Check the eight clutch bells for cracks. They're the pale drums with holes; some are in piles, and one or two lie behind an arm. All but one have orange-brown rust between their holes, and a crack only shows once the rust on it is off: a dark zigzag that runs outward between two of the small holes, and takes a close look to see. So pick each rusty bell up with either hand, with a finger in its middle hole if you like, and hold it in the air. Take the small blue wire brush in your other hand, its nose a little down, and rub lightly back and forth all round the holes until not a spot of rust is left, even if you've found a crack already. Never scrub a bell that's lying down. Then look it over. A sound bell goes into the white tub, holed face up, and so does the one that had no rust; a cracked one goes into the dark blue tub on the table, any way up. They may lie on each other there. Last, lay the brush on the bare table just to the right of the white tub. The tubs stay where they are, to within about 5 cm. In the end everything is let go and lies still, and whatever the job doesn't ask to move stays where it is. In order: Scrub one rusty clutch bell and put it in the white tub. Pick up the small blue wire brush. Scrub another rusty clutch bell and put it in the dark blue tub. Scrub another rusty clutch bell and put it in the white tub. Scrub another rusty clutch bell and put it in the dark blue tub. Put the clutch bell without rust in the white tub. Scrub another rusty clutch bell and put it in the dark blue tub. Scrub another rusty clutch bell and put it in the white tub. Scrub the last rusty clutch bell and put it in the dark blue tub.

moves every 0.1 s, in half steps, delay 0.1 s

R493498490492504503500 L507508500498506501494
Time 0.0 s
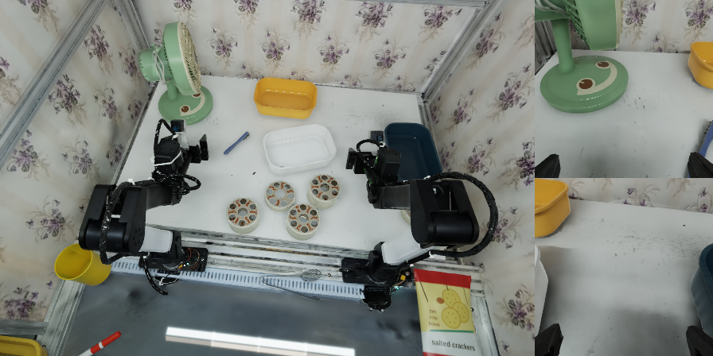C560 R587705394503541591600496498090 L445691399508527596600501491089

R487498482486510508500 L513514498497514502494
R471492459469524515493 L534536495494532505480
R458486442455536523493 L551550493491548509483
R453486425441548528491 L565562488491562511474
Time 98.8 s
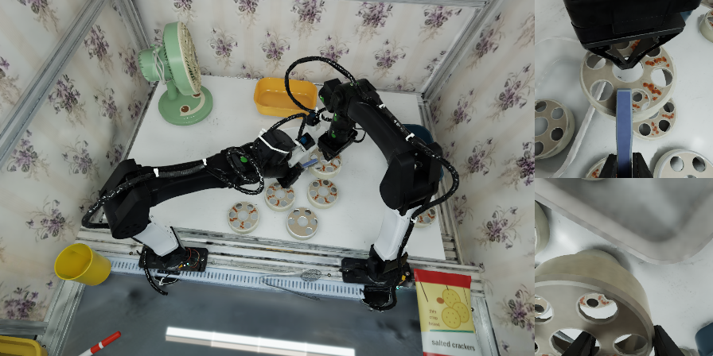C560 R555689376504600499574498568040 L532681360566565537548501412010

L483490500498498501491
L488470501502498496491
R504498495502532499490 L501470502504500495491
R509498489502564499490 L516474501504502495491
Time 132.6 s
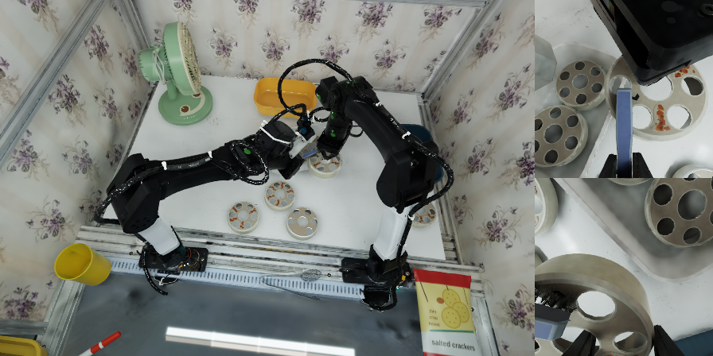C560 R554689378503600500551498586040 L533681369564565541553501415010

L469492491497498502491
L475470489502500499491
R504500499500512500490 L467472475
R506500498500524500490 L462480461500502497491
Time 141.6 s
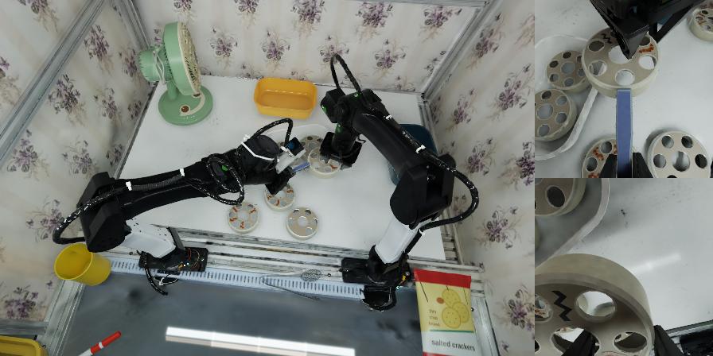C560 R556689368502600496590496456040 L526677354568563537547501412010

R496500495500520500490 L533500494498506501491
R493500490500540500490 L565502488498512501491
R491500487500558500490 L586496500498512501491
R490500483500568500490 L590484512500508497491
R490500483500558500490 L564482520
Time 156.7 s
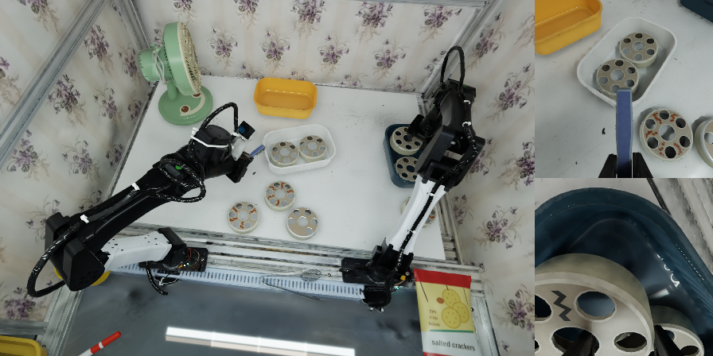C560 R634711402502600501576499435040 L496673364556562555569501428010

R502554499488502504490
R502546496490502503490
R502528496493502500490
R503514498
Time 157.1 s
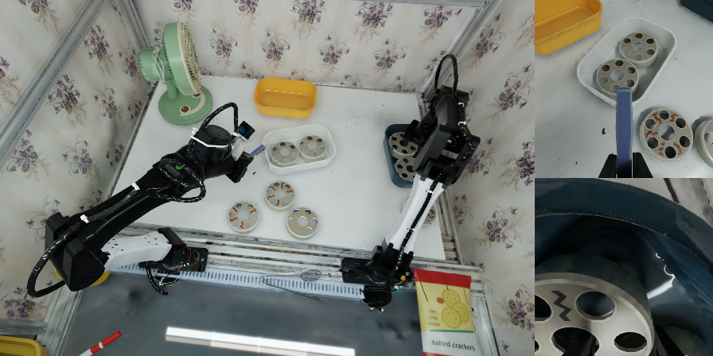C560 R634718403500600497576498435040 L496673364556562555569501428010

R502514496496502501514
R502516496496502501511
R502514496496502501510
R502522489491502501500
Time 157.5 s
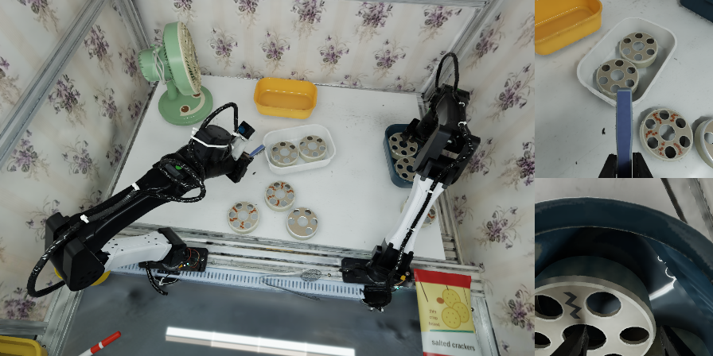C560 R634717404500600499576499435051 L496673364556562555569501428010

R501524484490502500500
R501524484490502500500
R500516480490502500500
R500504480492502499500
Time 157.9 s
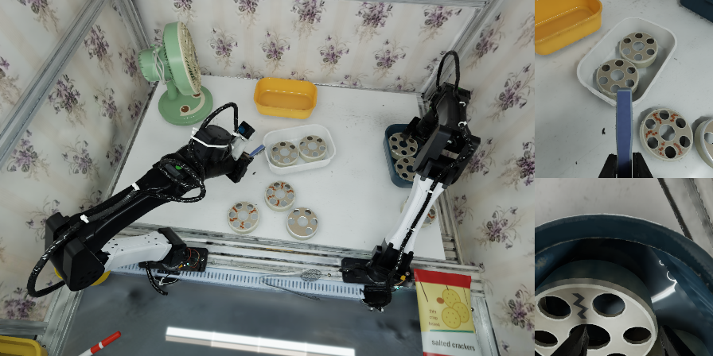C560 R634716405500600501576500435051 L496673364556562555569501428010

R500488480495502496500
R500472480499502496500
R500468480
R500468480
R500484480
R498498480493502497500
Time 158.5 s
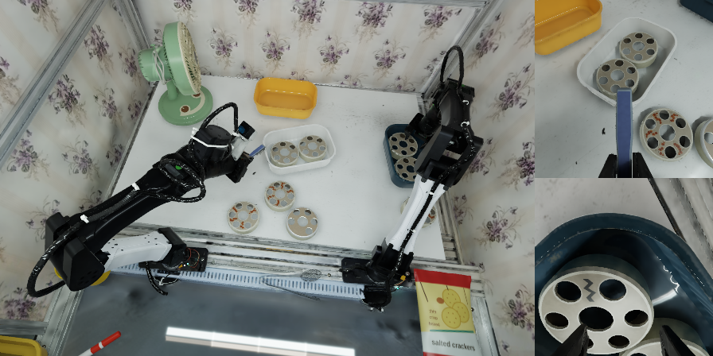C560 R634711405502600504576501435051 L496673364556562555569501428010

R499502481493502497500
R499502481493502497500
R498502480493502497500
R498502480492502499500
R498502484494502499500
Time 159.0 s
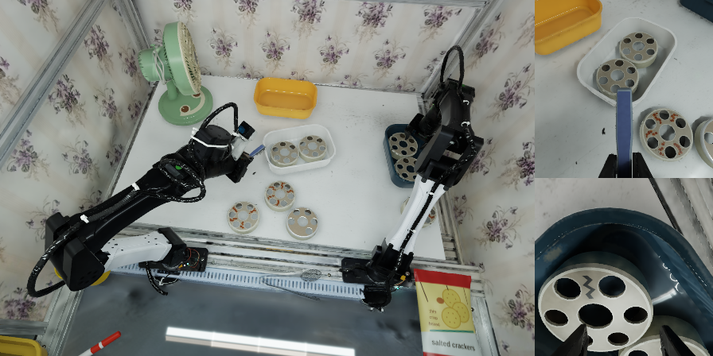C560 R634711405502600504576501435051 L496673364556562555569501428010

R502502489
R502502489
R503500493
R502500496
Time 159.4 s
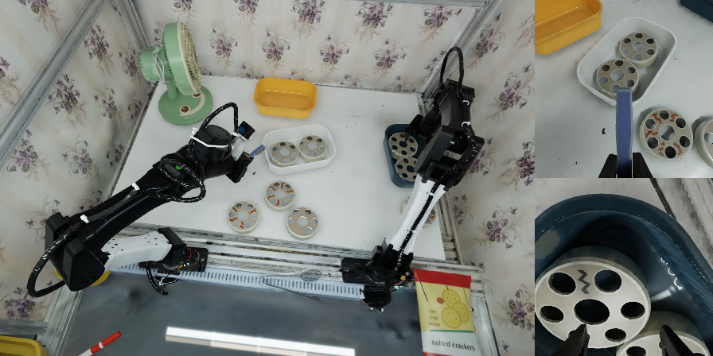C560 R634711403502600502575500434051 L496673364556562555569501428010

hold
hold
hold
hold
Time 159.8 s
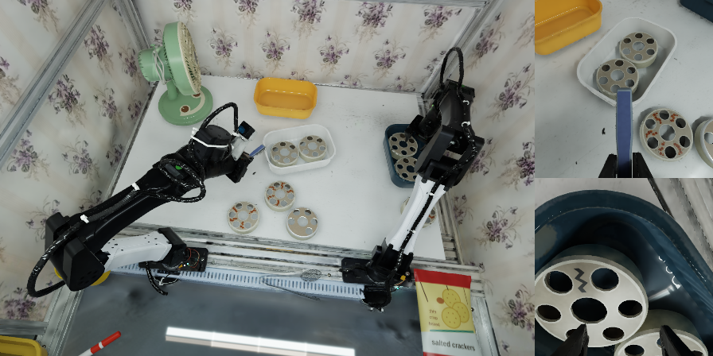C560 R634711403502600501575499434051 L496673364556562555569501428010

hold
R501484502
R501466502
R478444486502492499500
R455434468500486500500
R412456435498474501500
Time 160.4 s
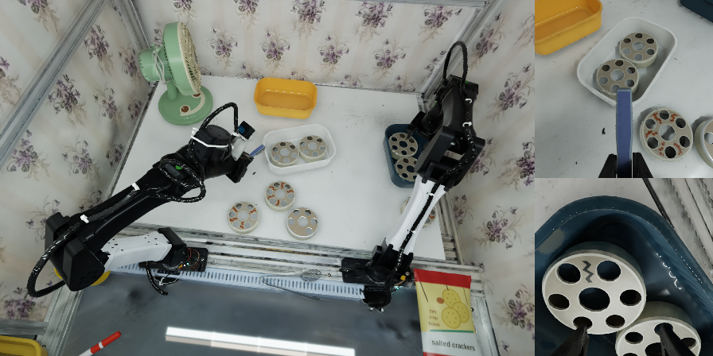C560 R633705402503600502576499435051 L496673364556562555569501428010

R386474420500464503500
R373496412502458503500
R377502428508456501500
R380508436511456502500
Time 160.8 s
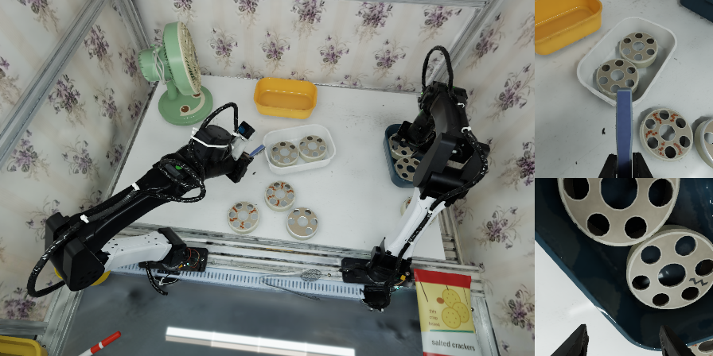C560 R614700385502600498585498448051 L496673364556562555569501428010

R380508439512456503500
R376508437511456505500
R373506434509456506500
R371508430507458507500
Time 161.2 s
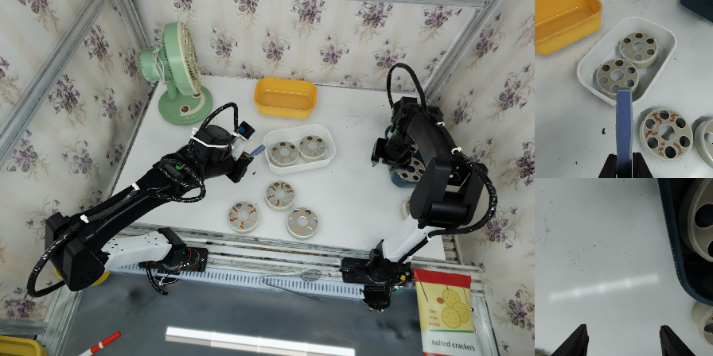C560 R594700371502600502595498470051 L496673364556562555569501428010

R370508426507460507500
R370510421506462508505
R368510420503464508505
R370510421501468509500
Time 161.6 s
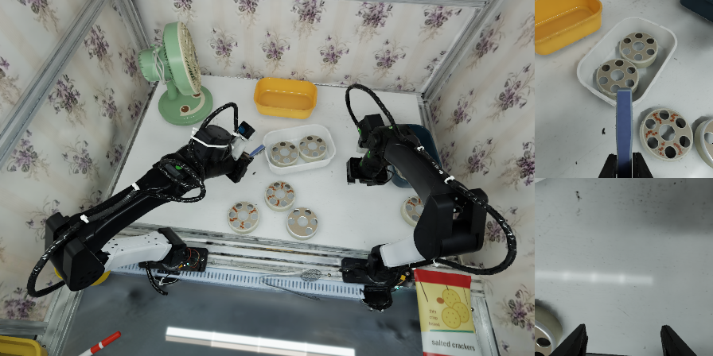C560 R572700356501600505600499496054 L496673364556562555569501428010

R370512419500470507500
R370514416500472507500
R372514415499472506500
R407540439499484506500
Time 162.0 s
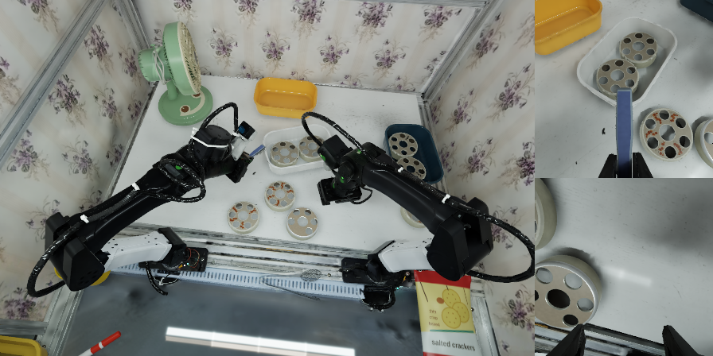C560 R551700341498600507598501521055 L496673364556562555569501428010

R438566461498494504500
R472580488497504502500
R481578501497504502500
R481556508499504506500
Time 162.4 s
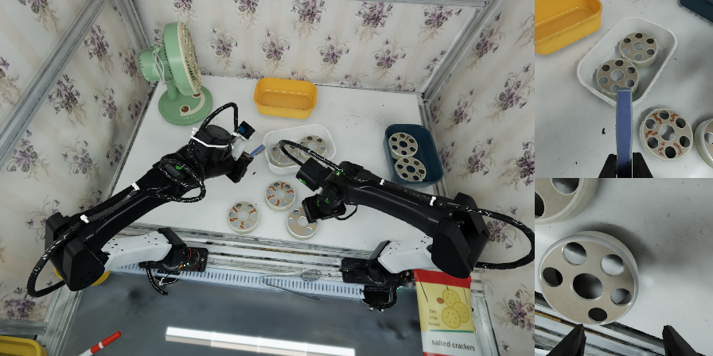C560 R543708333497600505596501527055 L496673364556562555569501428010

R483542510502502506500
R484526509
R486520505
R490516503
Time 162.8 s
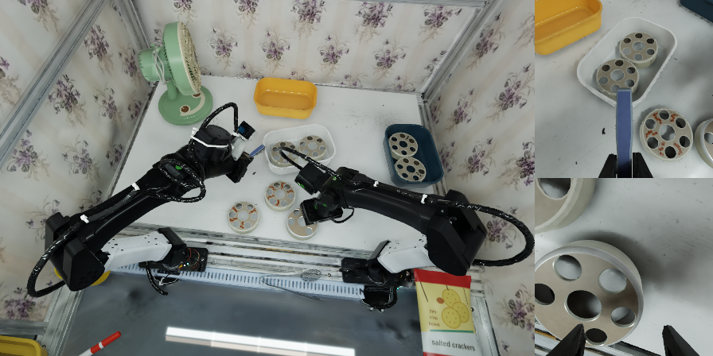C560 R542712334495600507596503526055 L496673364556562555569501428010

R493516500
R494516499
R496518498
R498514497
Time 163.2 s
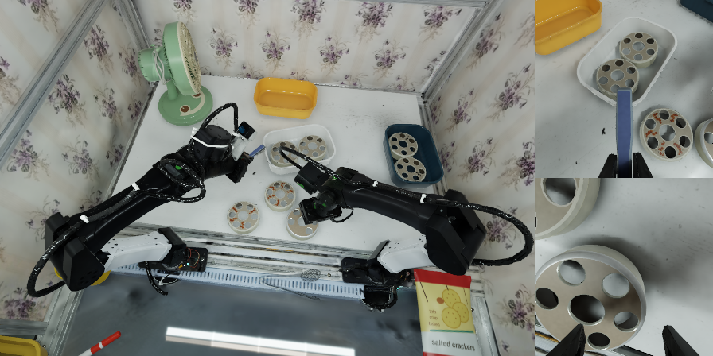C560 R541713335495600508596503526055 L496673364556562555569501428010

R498510497
R496502498
hold
hold
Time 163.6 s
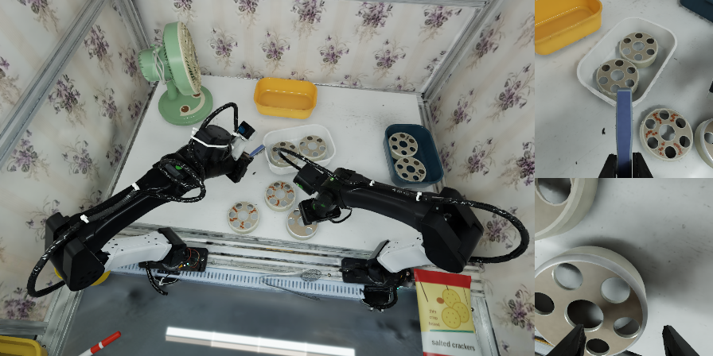C560 R541714335495600507596503526055 L496673364556562555569501428010

hold
hold
R500510500494500495500
R497520500491500491500
R497524500490500490500
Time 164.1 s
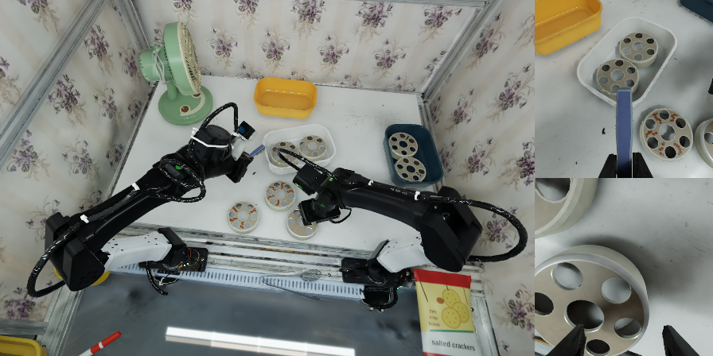C560 R541716334497600505596502526055 L496673364556562555569501428010

R494516505493500493500
R490506507496500495500
R492506506496498495500
R495504504496498495500
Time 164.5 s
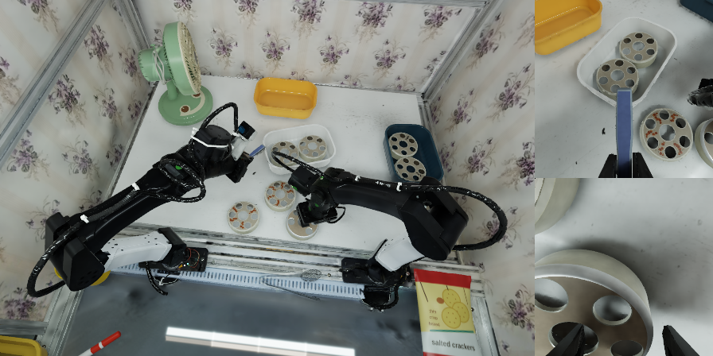C560 R541720334502600500597498526055 L496673364556562555569501428010

R495502504
R497498502
R498494501
R498494501
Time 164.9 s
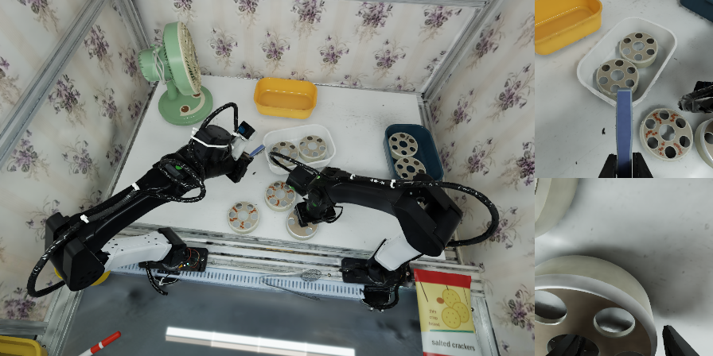C560 R541721334503600499596497526055 L496673364556562555569501428010

R498494501
R498494501
R498494501
R500496503
hold
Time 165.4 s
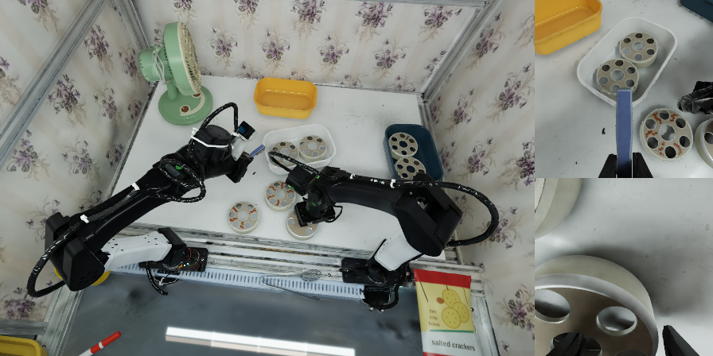C560 R540721334503600499596497526055 L496673364556562555569501428010

hold
hold
hold
hold
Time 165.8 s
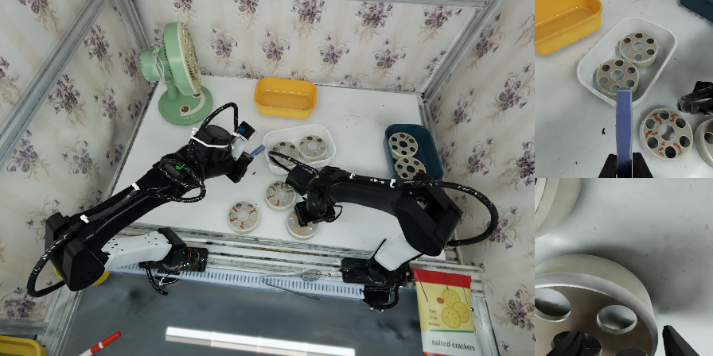C560 R540721334503600499596497527055 L496673364556562555569501428010

R500500500500502500460
R500500500500502500460
R500500500500500500460
R500500500500502500460
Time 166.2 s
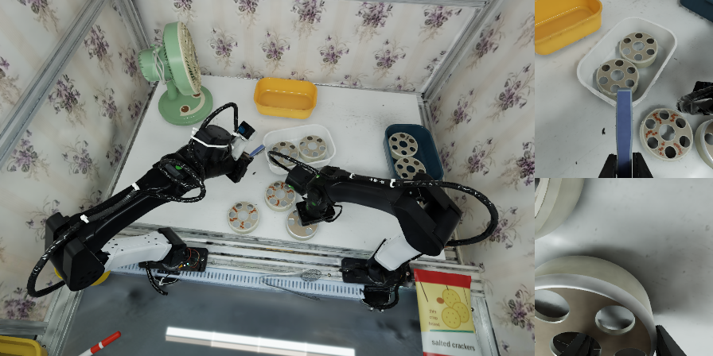C560 R540721334503600499596497527042 L496673364556562555569501428010

R500500500500502500460
R503484500 L489500513500496500491
R504470499 L479500522500490500491
R507430500 L451500552500478500491
R508392501 L431500575500470500491
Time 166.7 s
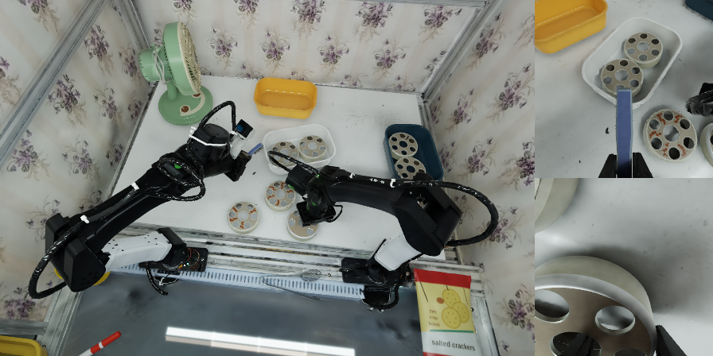C560 R541720333505600497596496527042 L494673367554562557572501430010

R504358519505502506490 L411498596500464500491
R503342532507502510490 L410492604502462499491
R495380575507506507490 L411482609506462498491
R489424609506510505490 L413472612508464497491
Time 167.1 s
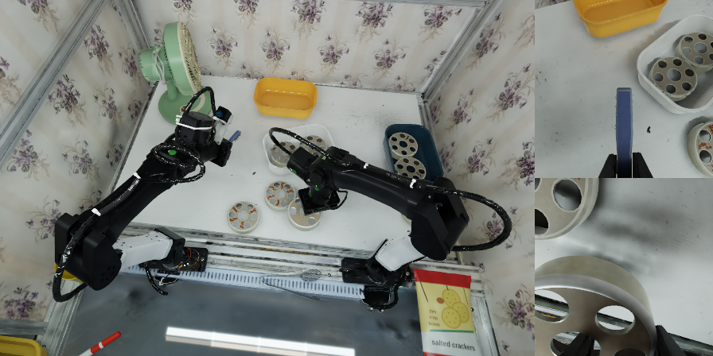C560 R540702338504600498597497525042 L478677382538565565586501449010

R479464638504512502490 L415470611510464497491
R469482653505512504490 L416470610510464497491
R460476660510512507490 L432472593510470497491
R458466661514512509490 L440472580509474499491
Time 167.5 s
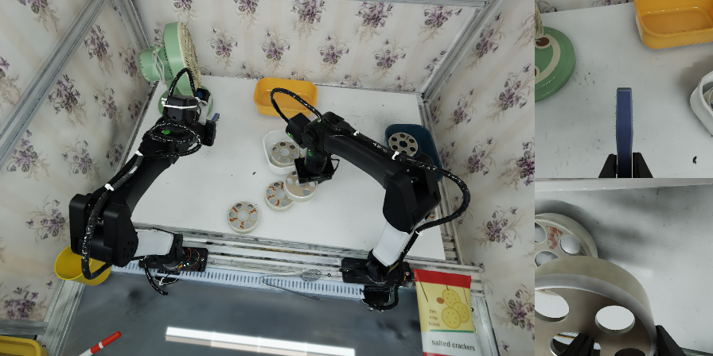C560 R537698360505600496599496516042 L463677398524565572595500468010

R460462660514512509490 L457472560509480499491
R464464659513512508490 L467474546509484499491
R471482631509510506490 L481476528509490499491
R480498606508510504490 L488478521507492500491
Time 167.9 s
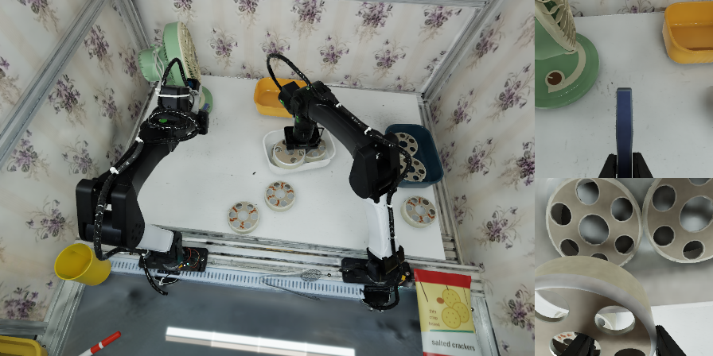C560 R529698388501600501600499507042 L456676406517565574597501477010

R495508551504506502490 L492478516507494500491
R502508516 L494478516507496500491
R504494499 L495480514506496498491
R499484506509500506490 L495480514506496498491
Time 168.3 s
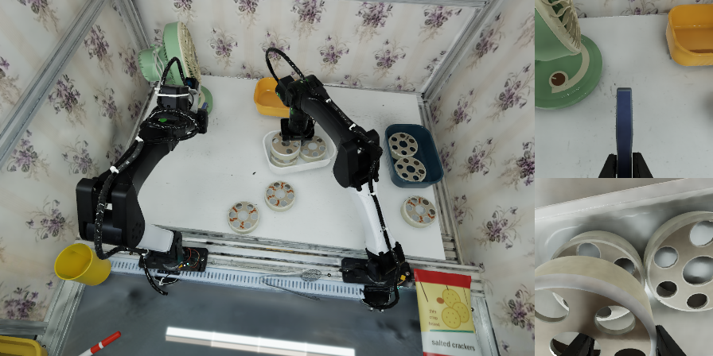C560 R528705396503600499600497504042 L456675407516564575598501478010

R495470514513500508490 L497484512506496498491
R491458519517500510490 L496490508
R491452519518500512490 L498496504
R493452517517500510490
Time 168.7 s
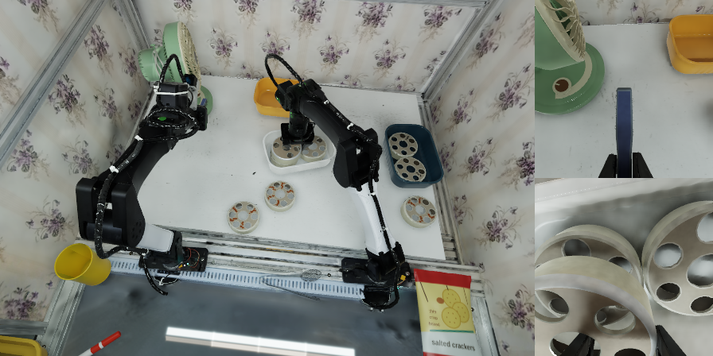C560 R529708396504600497600496505042 L455673408515562577598501480010

R493452515514500509490
R493446515517500510490
R493446515517500510490
R495450514514500509490
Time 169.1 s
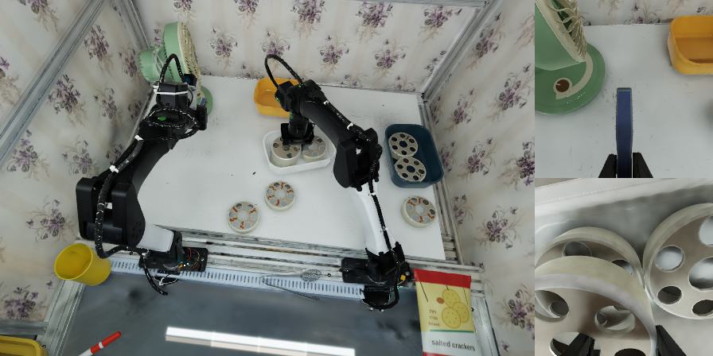C560 R529708396503600498600497504042 L455673409515562577598501480010

R497462510510500507490
R499486506
R498504504
R497508502
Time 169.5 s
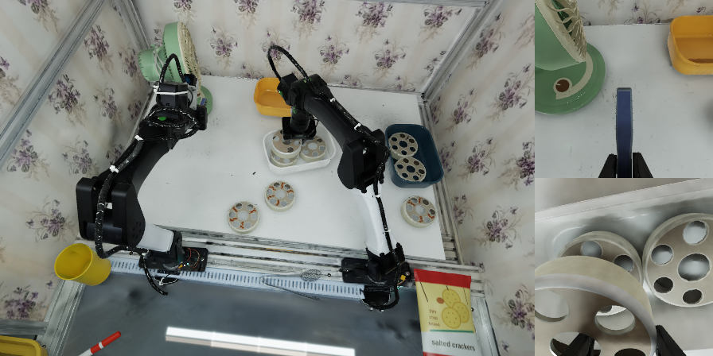C560 R529701397500600504600500504042 L455673409515562577598501480010

R497508502
R496508501
R497532502493500497490
R497556502488500494490
R491566501488500494490
R489572498485498493490
R492564496487498492490
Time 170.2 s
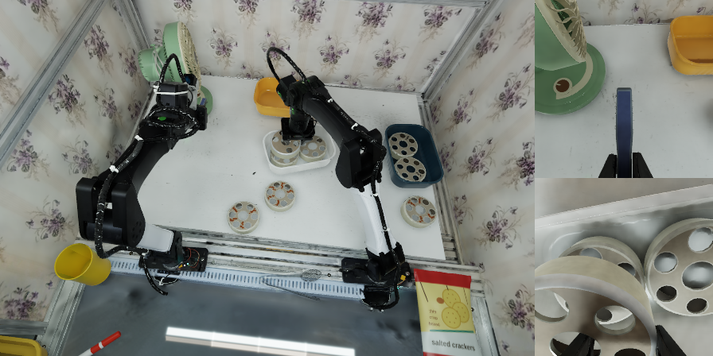C560 R528705398501600502600499504042 L455673409515562577598501480010

R494554495488500494490
R495540496492500496490
R496530495492500496490
R496526495493500497514
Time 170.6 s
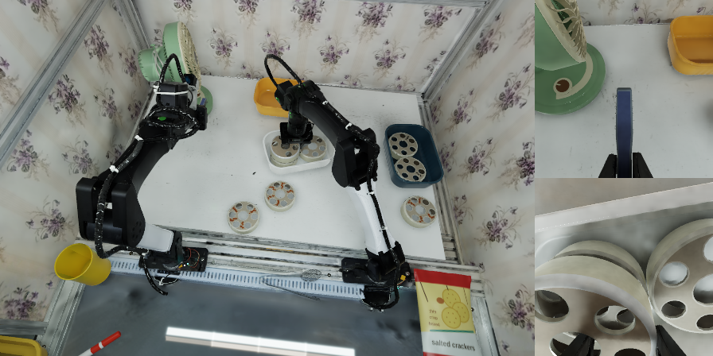C560 R528710398502600499600498504042 L455673409515562577598501480010

R498528494492500496511
R499528491492500496510
R505534486490500493500
R509540481487500489500
